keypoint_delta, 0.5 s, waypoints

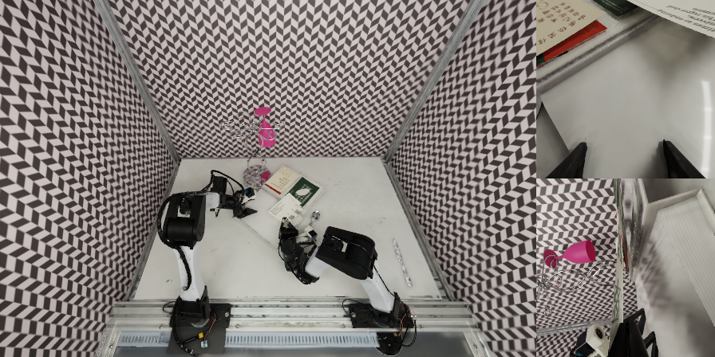R 58 815 434, -9 10 99, -9 99 -11, 1. L -82 854 532, 80 56 22, 21 9 -97, 63. Camera 881, -1 78 63, 100 1 0

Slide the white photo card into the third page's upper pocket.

R505500505487505498488496499 L501508498494510493491512502
